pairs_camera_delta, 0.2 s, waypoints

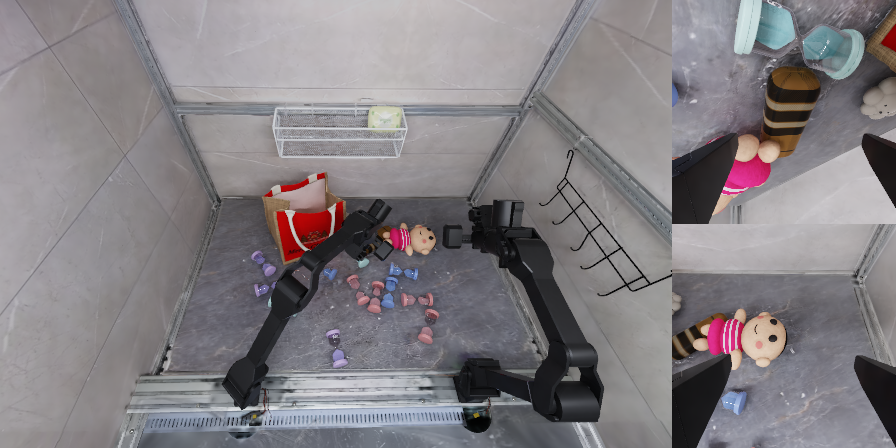R 377 24 784, 0 -14 99, 100 1 0, 86. L 117 54 974, 18 18 97, -73 -63 26, 86. Camera 885, 2 -63 -77

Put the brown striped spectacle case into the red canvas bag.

L: position x=+1 y=+1 z=+1 rotation rx=+0.1 ry=+0.0 rz=+0.4
